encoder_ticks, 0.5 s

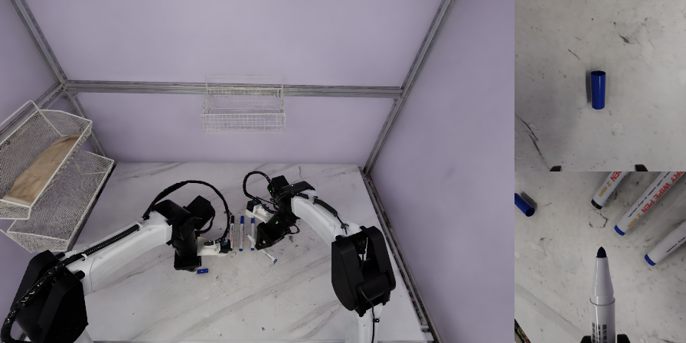R joints 21 114 93 -66 -30 -19, 329 -81 95, -17 48 -86, 61 -64 -47, 12. L joints -34 102 81 -67 -1 48, 276 120 91, 1 0 -100, -99 -13 -1, 36. Camera -43 -49 823, 68 -3 -73, -1 -100 2
2291,3350,3102,1295,1703,1831,12,1661,3209,2964,1280,2042,2597,36

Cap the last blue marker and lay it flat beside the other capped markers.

2285,3349,3109,1278,1677,1817,0,1658,3230,2981,1278,2039,2596,36
